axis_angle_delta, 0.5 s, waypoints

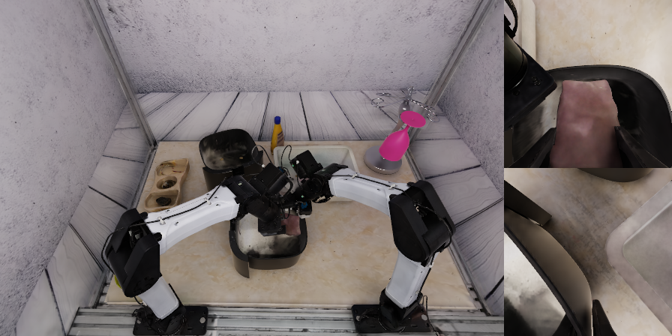R 335 -51 100, 24 37 -90, 74 -66 -8, 11. L 227 -15 172, 17 -46 -87, -98 2 -20, 53. Camera -176 53 880, 65 2 -76, 0 -100 -3

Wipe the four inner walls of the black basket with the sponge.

right gripper: 0.0
left position: -0.2 -0.2 -0.6; rotation: -0.16 0.84 -0.52 2.2; gripper: 1.3
